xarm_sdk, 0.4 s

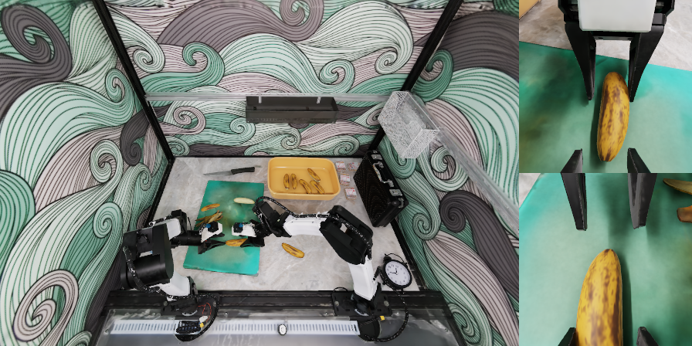R 227 130 33, -9 74 -67, 99 13 1, 41. L 218 213 64, 17 -85 -50, -98 -18 -1, 30. Camera -134 62 892, 65 0 -76, 0 -100 0
right.set_servo_cartesian([227.3, 130.3, 33.3, 179.6, -48.2, 97.9])
right.set_gripper_position(375)
left.set_servo_cartesian([218.4, 212.8, 63.6, -178.3, -59.7, -80.9])
left.set_gripper_position(276)

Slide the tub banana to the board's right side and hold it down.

right.set_servo_cartesian([222.2, 127.2, 29.3, 181.1, -48.0, 97.7])
right.set_gripper_position(379)
left.set_servo_cartesian([215.4, 209.8, 62.3, -180.7, -60.6, -78.8])
left.set_gripper_position(280)
